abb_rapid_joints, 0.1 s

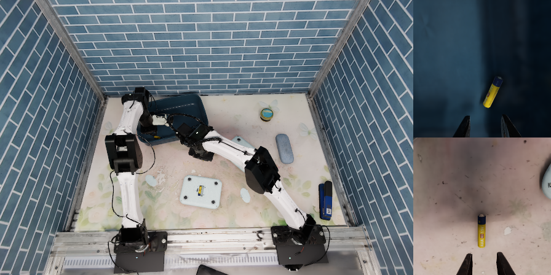R joints 50 140 127 -71 13 69, 348 48 53, 22 -8 -97, -34 -94 0, 21. L joints 0 141 129 -76 7 84, 488 285 55, 4 -13 -99, -99 -10 -2, 28. Camera -112 43 980, 51 -1 -86, -4 -100 -1
T_ROB_R: MoveAbsJ [50.4,140.2,126.6,-71.4,13.1,69.2], vmax, fine, tool0;
T_ROB_R: g_MoveTo 21.2;
T_ROB_L: MoveAbsJ [0.3,141.3,129.1,-75.5,7.4,83.7], vmax, fine, tool0;
T_ROB_L: g_MoveTo 27.5;

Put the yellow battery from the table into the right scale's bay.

T_ROB_R: MoveAbsJ [50.4,140.5,126.6,-71.3,13.5,69.3], vmax, fine, tool0;
T_ROB_R: g_MoveTo 22.0;
T_ROB_L: MoveAbsJ [0.6,140.9,128.1,-76.0,8.5,84.4], vmax, fine, tool0;
T_ROB_L: g_MoveTo 28.1;
